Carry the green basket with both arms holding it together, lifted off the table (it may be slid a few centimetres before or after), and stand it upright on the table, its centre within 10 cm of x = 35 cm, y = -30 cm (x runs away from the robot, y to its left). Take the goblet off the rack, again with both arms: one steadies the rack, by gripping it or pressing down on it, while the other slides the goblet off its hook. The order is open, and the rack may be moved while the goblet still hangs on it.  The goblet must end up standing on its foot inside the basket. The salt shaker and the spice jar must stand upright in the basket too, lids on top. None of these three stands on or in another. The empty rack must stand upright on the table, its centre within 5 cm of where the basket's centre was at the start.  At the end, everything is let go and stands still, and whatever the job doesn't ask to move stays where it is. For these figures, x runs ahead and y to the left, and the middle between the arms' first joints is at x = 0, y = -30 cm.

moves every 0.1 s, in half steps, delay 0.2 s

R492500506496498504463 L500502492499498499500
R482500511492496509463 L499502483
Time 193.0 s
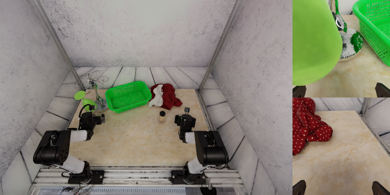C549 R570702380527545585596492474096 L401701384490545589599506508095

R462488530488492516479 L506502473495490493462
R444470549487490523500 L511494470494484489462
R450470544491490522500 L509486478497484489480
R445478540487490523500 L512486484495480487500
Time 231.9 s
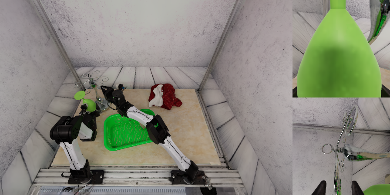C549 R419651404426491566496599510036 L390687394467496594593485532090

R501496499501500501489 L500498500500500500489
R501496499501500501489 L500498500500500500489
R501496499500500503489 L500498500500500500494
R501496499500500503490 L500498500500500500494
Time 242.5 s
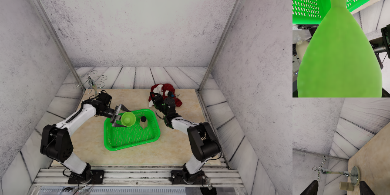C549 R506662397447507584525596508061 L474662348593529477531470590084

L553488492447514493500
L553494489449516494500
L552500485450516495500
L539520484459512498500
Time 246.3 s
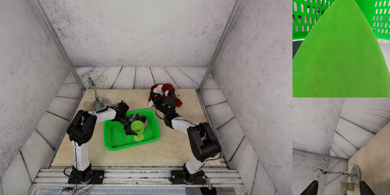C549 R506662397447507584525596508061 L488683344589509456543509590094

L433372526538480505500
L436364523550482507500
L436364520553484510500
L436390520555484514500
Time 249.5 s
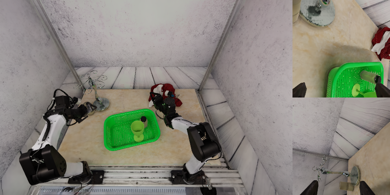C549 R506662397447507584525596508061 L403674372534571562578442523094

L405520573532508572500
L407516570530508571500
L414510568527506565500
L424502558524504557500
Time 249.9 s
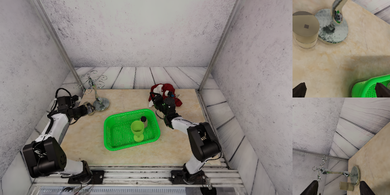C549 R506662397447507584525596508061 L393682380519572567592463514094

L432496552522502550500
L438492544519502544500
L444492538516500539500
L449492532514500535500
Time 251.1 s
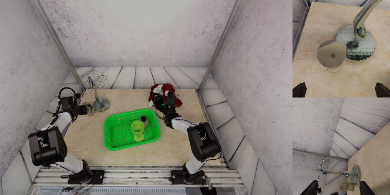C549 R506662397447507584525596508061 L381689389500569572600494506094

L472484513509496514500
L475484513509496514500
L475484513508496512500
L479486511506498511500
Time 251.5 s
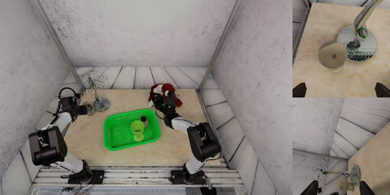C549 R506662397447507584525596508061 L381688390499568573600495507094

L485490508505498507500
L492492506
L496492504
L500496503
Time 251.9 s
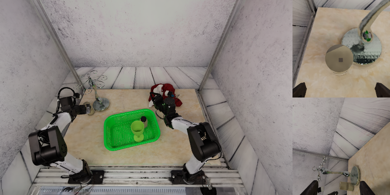C549 R506662397447507584525596508061 L378687391495566575600499508094

L500496503
hold
hold
L501496501
L501496501
L501496501
L501496501
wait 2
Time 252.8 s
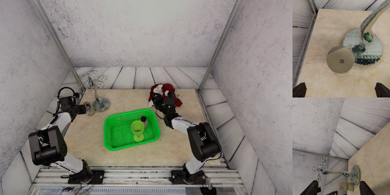C549 R506662397447507584525596508061 L378687391494566575600500508094

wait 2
L500506506
L499512513501500501500
L498534526
L496550537
L495564544
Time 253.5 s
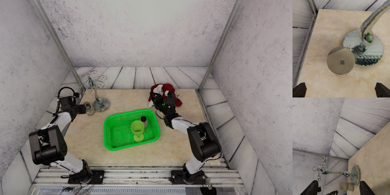C549 R506662397447507584525596508061 L377688392494566575600500508094

L497564545
L499552543507500501500
L499524531509500502500
L498516526509498502500
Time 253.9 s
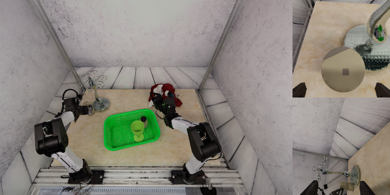C549 R506662397447507584525596508061 L376701398495568573600499507094

L500516524507498501500
L501524523
L502528518
L502520515
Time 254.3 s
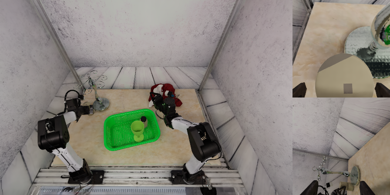C549 R506662397447507584525596508061 L376704401495566575600500507094

L502510515
L502510515
L502512515501498501500
L502516513
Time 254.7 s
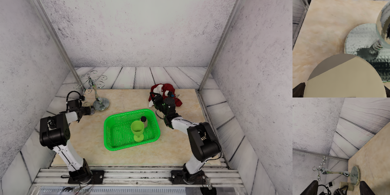C549 R506662397447507584525596508061 L376707402495566575600500507094

L502514510
L503510506
L502506504
L502504504
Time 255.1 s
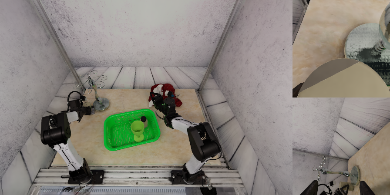C549 R506662397447507584525596508061 L376709404494566575600500508094

L504504504
L504504504
L504504501
L501504501499500499494
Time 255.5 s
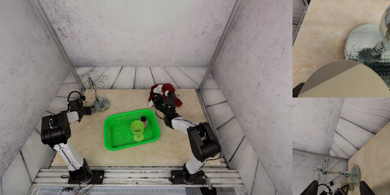C549 R506662397447507584525596508061 L376709404494565575600500508094

L499502499499500499494
L499502499499500499489
L499500499499500499489
L500500497499500499489
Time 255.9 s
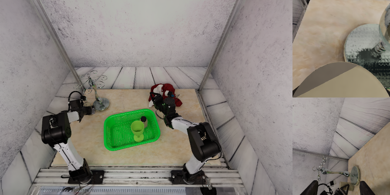C549 R506662397447507584525596508061 L376709404494566575600500508086

L501500499499500499489
L503502497499500499489
L501502499499502499489
L500502497499500499489
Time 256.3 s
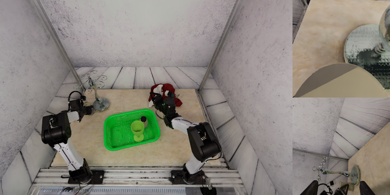C549 R506662397447507584525596508061 L376709405494565575600500508069

L501502499499502499489
L503502497500502500489
L501502499500502500494
L504502498500502500494
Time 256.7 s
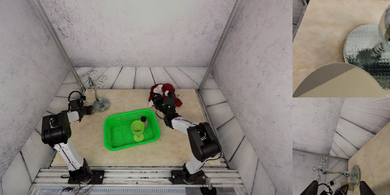C549 R506662397447507584525596508061 L376709405494566575600500508061

L504502498500502500494
L504502498500502500504
hold
hold
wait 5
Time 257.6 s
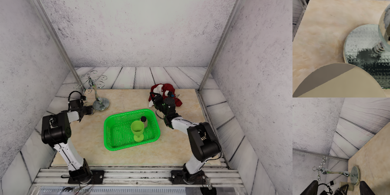C549 R506662397447507584525596508061 L377709405494566575600500508061

hold
L500494497
L501486496497500500500
L504462487496502499500
L506438478496506499500
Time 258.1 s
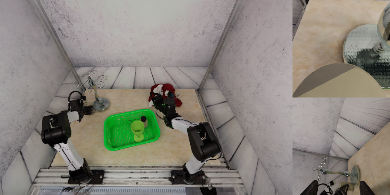C549 R506662397447507584525596508061 L377709405495565575600500507061

L509416449497514500500
L509394433503520503500
L506396422507524504500
L511418416507524504500
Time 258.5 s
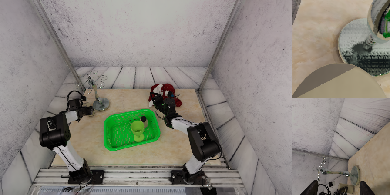C549 R506662397447507584525596508061 L379703398500569572600497502061

L518444414503526503500
L520466437500522500500
L528458445501522501500
L540450447504522501500
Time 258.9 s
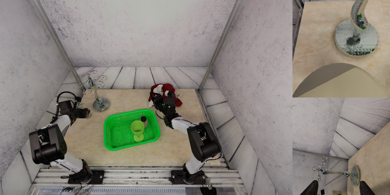C549 R506662397447507584525596508061 L380694385508568573600497492061

L548444441506522503500
L560438449506522503500
L567440458506520503500
L576446464501520501500
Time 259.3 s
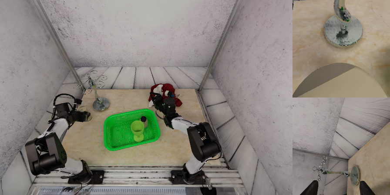C549 R506662397447507584525596508061 L386688377515567572598497482061

L561460471501516501500
L560460473501514501500
L561458474503514500500
L572448471504514501500
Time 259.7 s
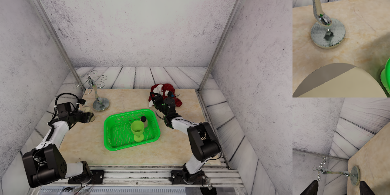C549 R506662397447507584525596508061 L397683372522568570596497473061

L557454476504510501500
L553452478504508501500
L554452479503506503500
L565444478504508501500
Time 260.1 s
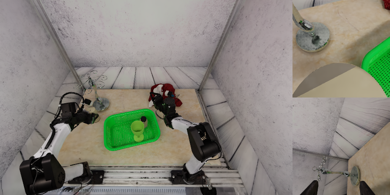C549 R506662397447507584525596508061 L408679368530567568593497462061

L550442486507506501500
L548446495510504501500
L555454499511506502500
L566460498511508502500
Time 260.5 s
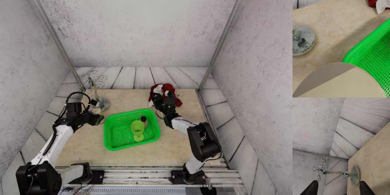C549 R506662397447507584525596508061 L419676365535568564589497455061

L572472503513510501500
L567484512514506499500
L569498519515506498500
L545498522513502498500
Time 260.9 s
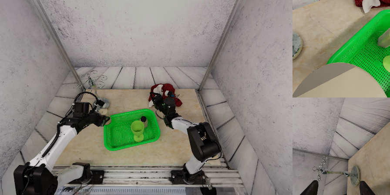C549 R506662397447507584525596508061 L432676363541568560584498445061

L544506526513502498500
L550506529514502496500
L564514528514506496500
L558508525513506498500
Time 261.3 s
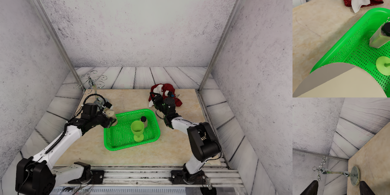C549 R506662397447507584525596508061 L441681363545568558580498440061

L551510530514504496500
L551514533515502495500
L555522531515504495500
L549536526515504495500
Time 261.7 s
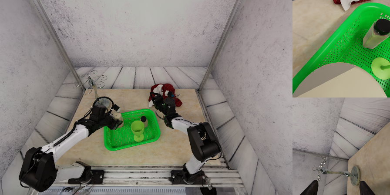C549 R506662397447507584525596508061 L451688363549568554575498434061

L537536528517500494500
L526530531517498494500
L517520532517496494500
L513508533517494494500
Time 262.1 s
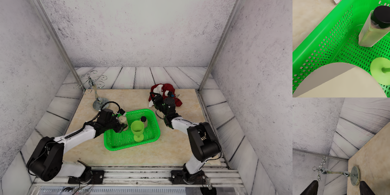C549 R506662397447507584525596508061 L457701362551570550571497430061

L509502529517494494500
L507498528514494494500
L505496524514494494500
L505490524513494495500
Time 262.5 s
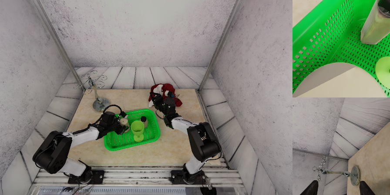C549 R506662397447507584525596508061 L458707363552569551571498430061

L504490522511494497500
L502492521508494497500
L502498518508494497500
L501502514507494498500
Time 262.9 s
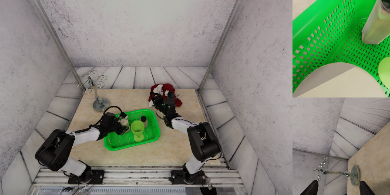C549 R506662397447507584525596508061 L459708364553567552571498430061

L498502511504494498500
L498502509503494500500
L496502507501494501500
L496502507500494500500
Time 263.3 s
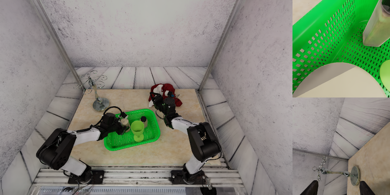C549 R506662397447507584525596508061 L459708365553565553571499430061

L496502507500494500534
L496502507500494500534
L496502507501494501522
L497498506
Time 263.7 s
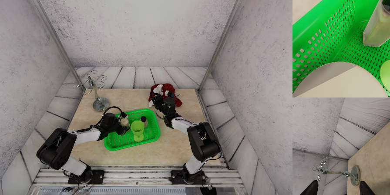C549 R506662397447507584525596508061 L459709365553566553572499430094

L499496504
hold
hold
hold
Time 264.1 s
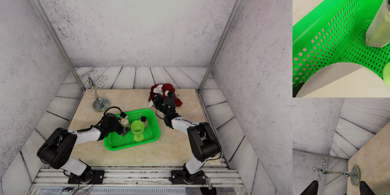C549 R506662397447507584525596508061 L458709366551566555573500432095

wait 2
L497492494497500500500
L492486488
L482466475496502502500
L473444467
L464424456
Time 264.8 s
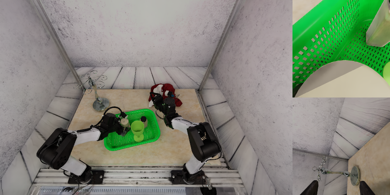C549 R506662397447507584525596508061 L458707365551566555573500432095

L456416450493502502500
L455406451493500505500
L458394457494498503500
L456384477501492501494
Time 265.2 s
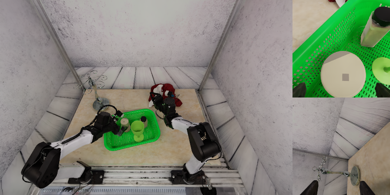C549 R506662397447507584525596508061 L452693359551564557575500433095

L450384493504484501494
L439390520508476500489
L430392542513466498489
L419396559517460496489
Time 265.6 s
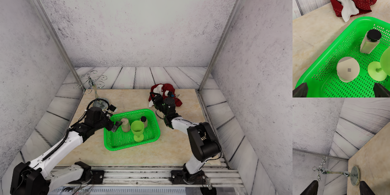C549 R506662397447507584525596508061 L447673360548559565579503439086

L418394569521456495489
L416392575524454492489
L416392581526452492489
L414390586529452491489
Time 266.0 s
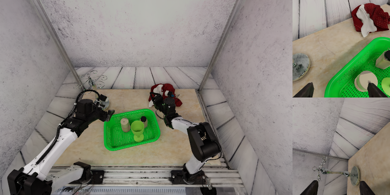C549 R506662397447507584525596508061 L435657370534551579590506457069

L411384589532452491489
L416400583532456491489
L420414573529460491489
L427428566528464493491
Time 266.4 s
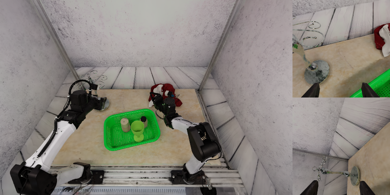C549 R506662397447507584525596508061 L423644384516540590598507480053

L444440549521474495495
L444440549524474495500
L439438553524474495500
L434438559525472496500
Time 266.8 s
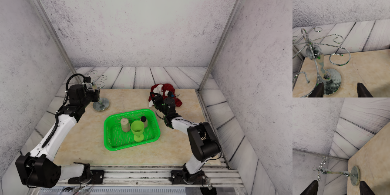C549 R506662397447507584525596508061 L414639392504532595600505494044

L442444550522476496500
L450448541520478496500
L456450533520482496500
L459450530518482498500
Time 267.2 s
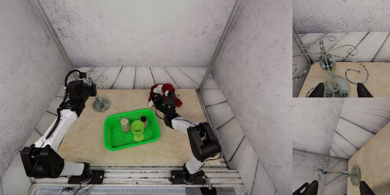C549 R506662397447507584525596508061 L406636400493526596600504506044

L463458526515484498500
L467460521513486498500
L470462518513488498500
L474466514511492499500
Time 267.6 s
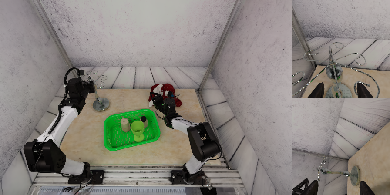C549 R506662397447507584525596508061 L402633405487522597599502513044

L477468514511492499500
L477470514508492500500
L477468517510492498500
L478470512508492500500
